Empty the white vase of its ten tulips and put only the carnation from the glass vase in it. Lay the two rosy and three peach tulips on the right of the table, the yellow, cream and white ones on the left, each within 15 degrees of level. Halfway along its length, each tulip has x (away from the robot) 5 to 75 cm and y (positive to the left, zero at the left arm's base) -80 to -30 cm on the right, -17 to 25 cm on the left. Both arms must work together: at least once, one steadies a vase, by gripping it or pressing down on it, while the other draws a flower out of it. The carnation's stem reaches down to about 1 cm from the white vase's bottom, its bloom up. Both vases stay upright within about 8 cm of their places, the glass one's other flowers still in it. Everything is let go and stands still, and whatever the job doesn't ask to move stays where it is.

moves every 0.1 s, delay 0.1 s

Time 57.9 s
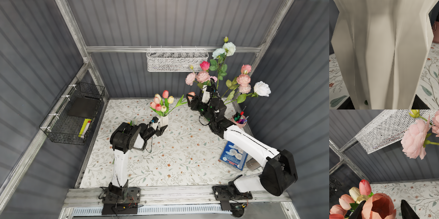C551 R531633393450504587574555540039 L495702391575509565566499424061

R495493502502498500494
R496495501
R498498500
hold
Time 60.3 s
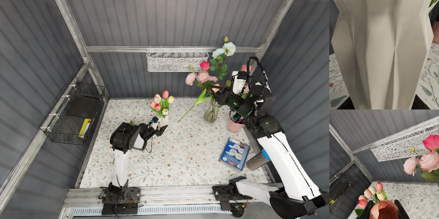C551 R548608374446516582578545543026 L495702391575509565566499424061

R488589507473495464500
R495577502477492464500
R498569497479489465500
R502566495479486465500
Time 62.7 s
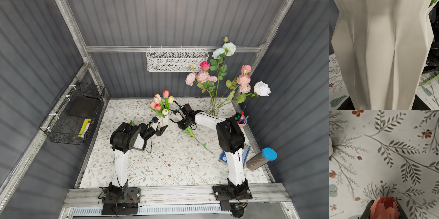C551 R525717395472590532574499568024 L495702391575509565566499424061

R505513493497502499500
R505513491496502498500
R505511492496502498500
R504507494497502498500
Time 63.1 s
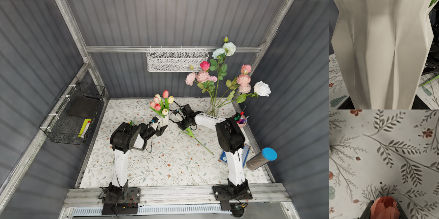C551 R526719394472590532574499567024 L495702391575509565566499424061

R503506495497501499500
R502505496
R502503496
R501502497
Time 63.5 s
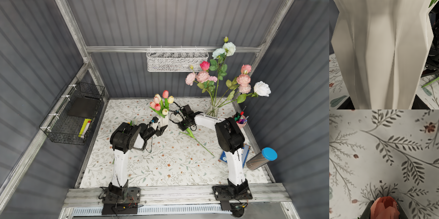C551 R526720394473591531575500566024 L495702391575509565566499424061

R501500498
hold
hold
hold
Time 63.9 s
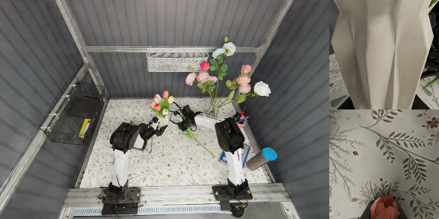C551 R526721393474592530575500566023 L495702391575509565566499424061

hold
hold
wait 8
R500499501501500500514 L500500500500500500514
R500499501501500500514 L500500500500500500512
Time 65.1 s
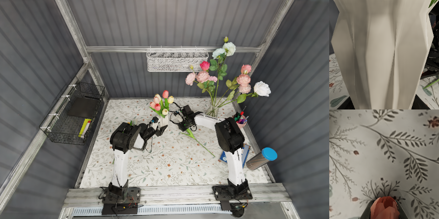C551 R526721393473592530575500566025 L495702391575509565566499424063

R500499501500500500509 L500500500500500500508
hold
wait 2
R502485499 L500499501500500500507
R503470497 L500499501500500500507
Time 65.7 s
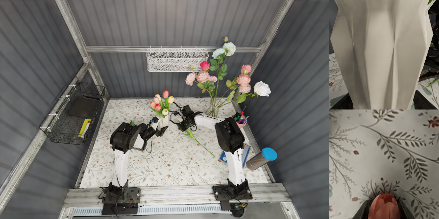C551 R526721393474592529575500566036 L495703390575509565566499424076

R497463493507500506500 L490498492
R490456491514499512500 L479497483
R482460489522499519513 L473492476
R472467492528498524513 L472478476505499499500
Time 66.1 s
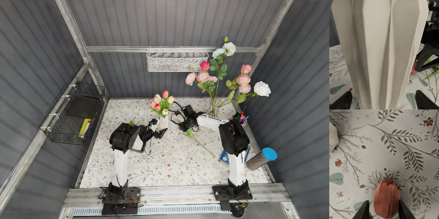C551 R527714388469588535575500567041 L490708385574515565567495426079

R465474496531498528522 L486449476510494499496
R462472501534499531515 L497431474513490500500
R461463506536499534522 L504416471514484501490
R460455506538499535514 L508415470512479503490
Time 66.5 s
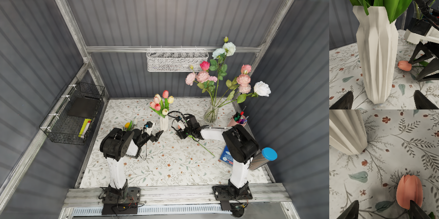C551 R520716382451570552573500568069 L488690376570507571571501429073

R460451503538499536517 L504425471507475504490
R462452501538499536510 L497437474502471506490
R469458499534499533505 L490452478498469508490
R477458499530500530500 L488458482496468510490
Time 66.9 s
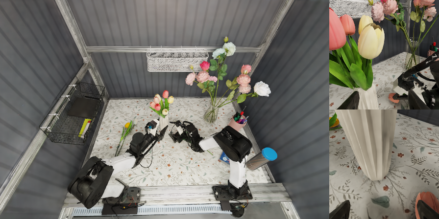C551 R508712380433537565570500572085 L494660362558495582582508443057

R487457502523502523500 L486470491496472510490
R495459503517503517500 L483480496496476510490
R500468502511503511500 L482497502496483509490
R503480501507503507500 L485501503497488507491
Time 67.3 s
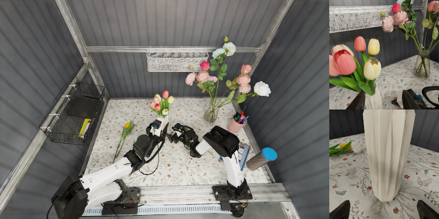C551 R504704381429514569569499572085 L493651359540500591591513460042

R503488499504502505500 L490497502499493504495
R503492499502502504500 L494491500501496501500
R502494499501502503500 L496488499502498500500
R501497499 L497486499503498499500
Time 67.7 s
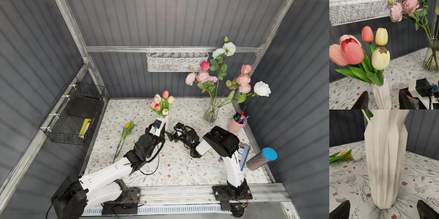C551 R505701381429510570570500571085 L491654359536505593592516464038

L498486499503499499500
L499490499
L500495500
L500500500
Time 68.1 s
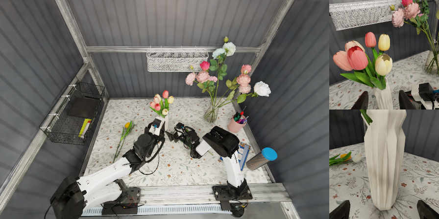C551 R505701381430509571571500570085 L491650359535502594593516466038

hold
hold
R490502509 L506501515501500502500
R479503518 L511500529501500505500
R473504525 L516500538502501505500
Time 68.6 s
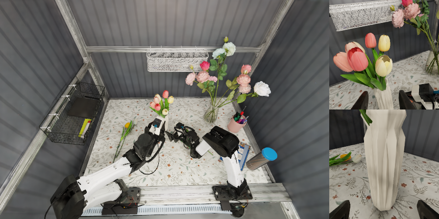C551 R503700382430507571571500570085 L492650362534503594592518466038

R472507525 L515499540502501503500
R478511521498500497500 L513497532502502501500
R482512519497500497500 L512495528503503499500
R486511515497500497500 L509496521503503499500
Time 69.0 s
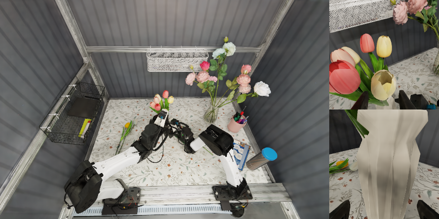C551 R495700389429506571571500571085 L496651373533504594592522467038

R490510511498500497500 L507498517502502499500
R493509507498500498495 L505499510
R495508504498500498495 L503498507
R496507503498500498490 L501499505
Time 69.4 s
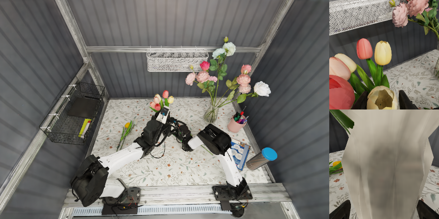C551 R493701392430507571571500571081 L498650376534503594592522466038

R497505503499500498491 L500501504
R497503503499500499494 L500502504
R497503503 L500502504
R498503502 L500502504
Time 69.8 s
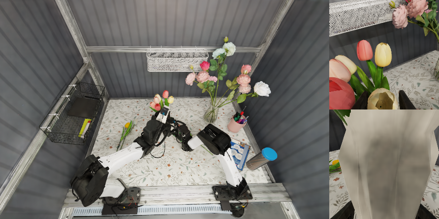C551 R493701392430508571571500571073 L498650377534502594592522466038

R499504501 L501502502
R500503500
R500501500500500500495 L500500500500500499495
R499499500501500500495 L500500500500500499495
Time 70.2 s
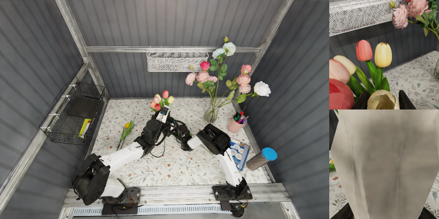C551 R493703392430509571571500571071 L498650377535502594591521466036

R500498500501500500490 L499501499500500500490
R500498500501500500490 L499501499500500500490
R500498500501500500490 L500495498499500500490
R499498500500499500490 L500489496499500500490
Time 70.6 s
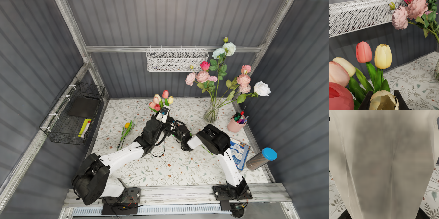C551 R493703392430509571571500570062 L498650377535502594592521466024

R499498500500499500495 L501473493499500500490
R499498500500499500495 L501458489500500500490
R500498500500499500495 L500438484500500499495
R500498500500499500505 L500428480500500499495
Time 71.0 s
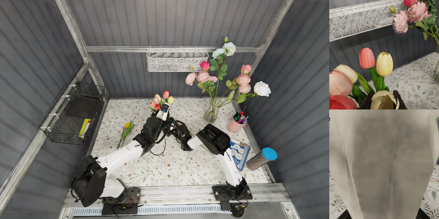C551 R493703392430509571571500570062 L499640377535501594591521466023

L501424478499499500495
L501426477497499502505
L501428477496499503500
L500429476495499503500
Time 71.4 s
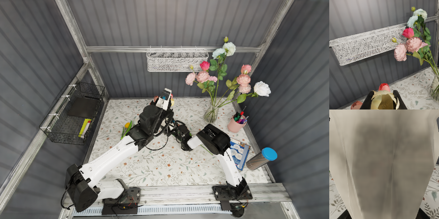C551 R493703392430509571571500570062 L500609372535496593592520466022

L494450468494499504500
L490476461492498507500
L478510448488498509500
L465520434488497508500
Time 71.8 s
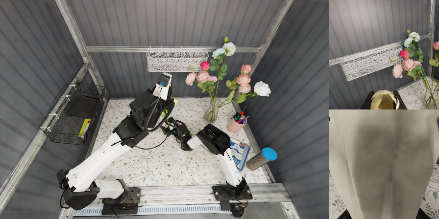C551 R492703392430510570571500571062 L500592360538497593591520463022

L447529446484496506500
L437539466480494506500
L437559503471492509500
L447577523464494512500
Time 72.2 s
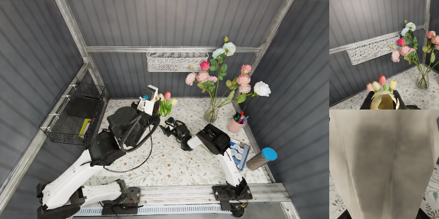C551 R492703392430510570571500571062 L482595346534509594592517465022

L454584532459498510500
L463588531457503508500
L469586528457506505500
L472583527458506503500
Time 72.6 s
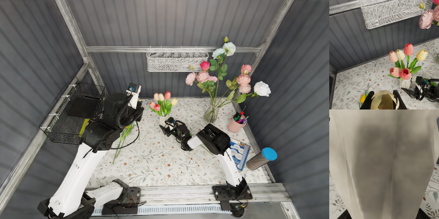C551 R492703392430510570571500571062 L462620363519548586595513472022

L473575525462506502500
L473572527465505503500
L475572529468504503500
L475572532470502504500
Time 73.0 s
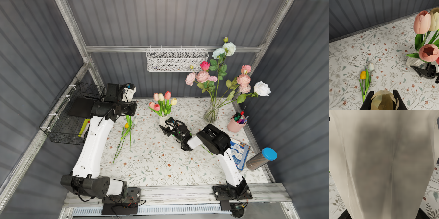C551 R492703392429510570571500571062 L450644377516576562595504470022

L480571535474501504500
L483570538478501504500
L494566536485501503500
L501562536490501502500
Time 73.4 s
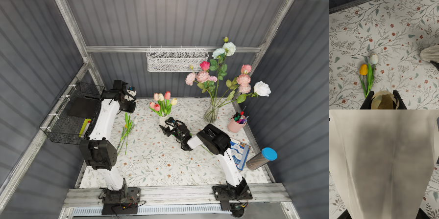C551 R492703392429510570571500571062 L444668392513590541595500470022

L506556534496501501500
L509555534
L509558531
L510564527
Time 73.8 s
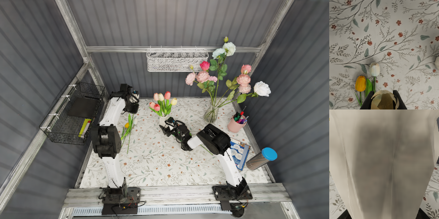C551 R492703392429510570571500571062 L445686403513591538595499470022

L510570523
L510572519
L508566513
L507558510
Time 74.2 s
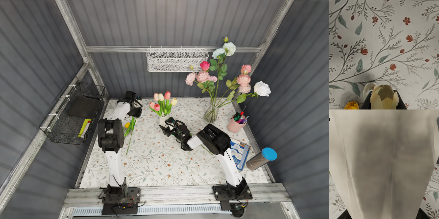C551 R492703392429510570571500571062 L446707408514592537595498469022

L506544506
L505533504
L505520502
L505513500
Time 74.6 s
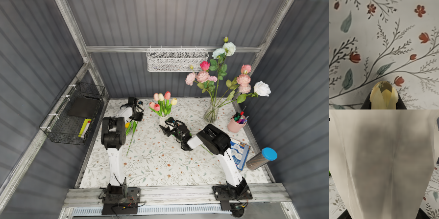C551 R492703392429510570571500571062 L447717411514591539595499469022

L505511497
L505512494497500501500
L505513492496500501500
L504512492496500501500
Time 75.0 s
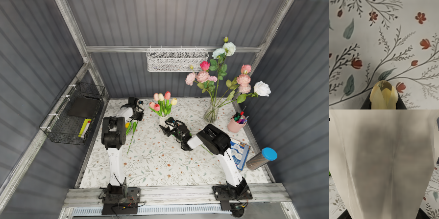C551 R492703392429510570571500571062 L447717412514590541595500469022

L502510492496500501500
L500506494
L499502496
L499501497
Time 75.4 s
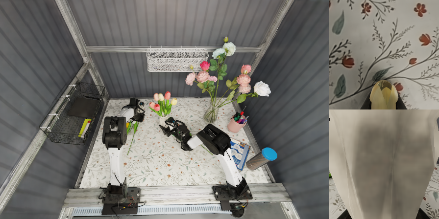C551 R492703392429510570571500571062 L448720411513591539595500469022

L499501497
L499500498
L499500498
hold
hold
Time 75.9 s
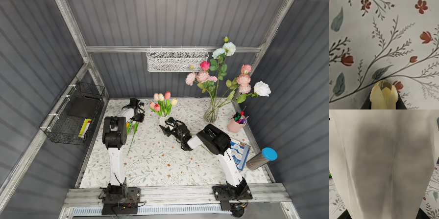C551 R492703392429510570571500571062 L448720410513592538595499469022

hold
hold
hold
L500499501501500500516
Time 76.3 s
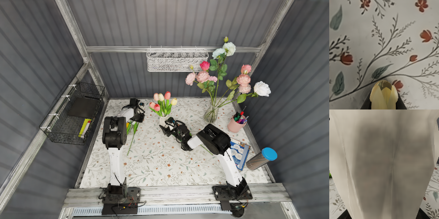C551 R492703392429510570571500571062 L448720410513592537595499469022

L500499501501500500516
L500499501501500500510
hold
hold
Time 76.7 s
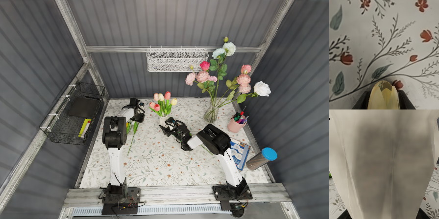C551 R492703392429510570571500571062 L448720410513592537595499469037

hold
L499484499
L498468497
L499444487503500499500
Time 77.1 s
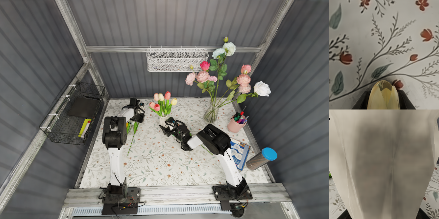C551 R492703392429510570571500571062 L448721408513592536595499469037

L500418480507500498500
L505401468514500497500
L510400457517500496500
L517416446519501494500
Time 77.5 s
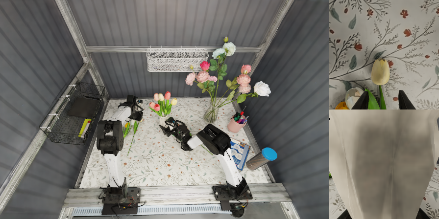C551 R492703392429510570571500571062 L448698400513589544595501469037

L525428444521502493500
L535437444524503492500
L541436448528503491500
L547434455533504491500
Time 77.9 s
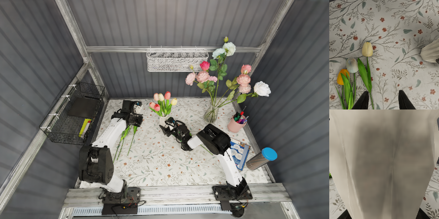C551 R492703392429510570571500571062 L457680378520578559594502465037

L550434459536503492500
L555437469538502493500
L557439476539501493500
L558442494541500493500
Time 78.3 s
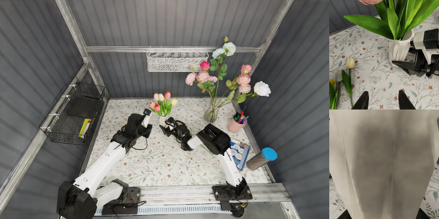C551 R492703392429510570571500571062 L478666362532554577589511455037

L556443508542498494500
L551443530542497494500
L549443544542498495500
L534448544535498495500
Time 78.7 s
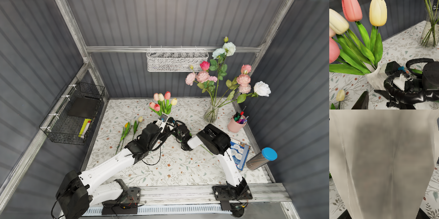C551 R492703392429510570571500571062 L498660367537528589586526456037

L522447535530498495500
L510441521524499492500
L503444511519499491500
L499457506513499493500
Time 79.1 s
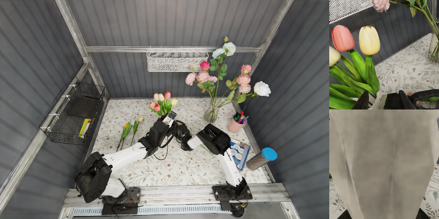C551 R492703392429510570571500571062 L505655374538511592586534461037

L497468504509499495500
L497473504507499495500
L497474504506499495500
L498477503505499496500
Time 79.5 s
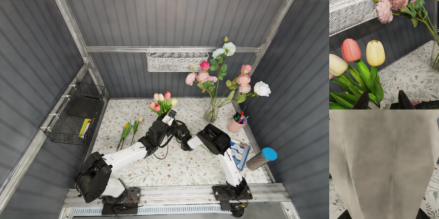C551 R492703392429510570571500571062 L505651375537506593587533463037

L499484501504499497500
L499492499
L498498499
hold
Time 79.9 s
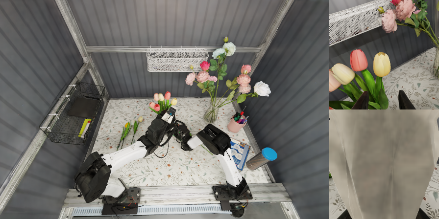C551 R492703392429510570571500571062 L505647376537502593588532465037

hold
hold
hold
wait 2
L500502499
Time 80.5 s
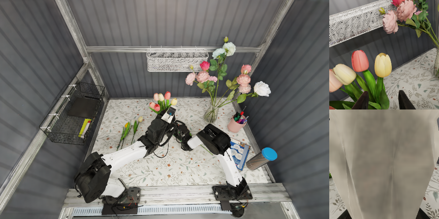C551 R492703392429510570571500571062 L504647376536501593588532465037

L500503499
L501503499
L501503499
L501503499
L501503499
L501503499
L501502500
hold
